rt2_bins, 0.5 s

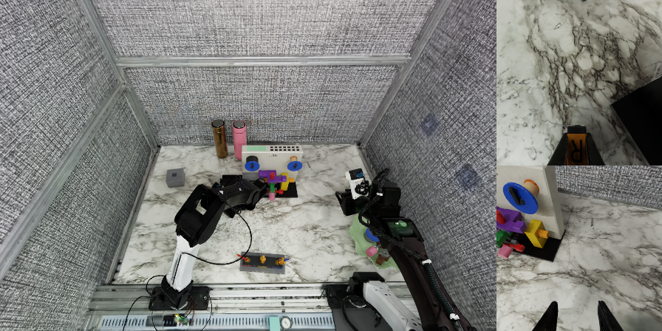R 291 -277 216, 79 20 -57, 24 -97 0, 36. L 350 177 40, 35 62 -70, 87 -49 1, 16. Camera -118 64 887, 63 0 -78, -1 -100 -1

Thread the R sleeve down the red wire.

0 128 128 128 128 128 128 156 114 126 134 127 149 93 255
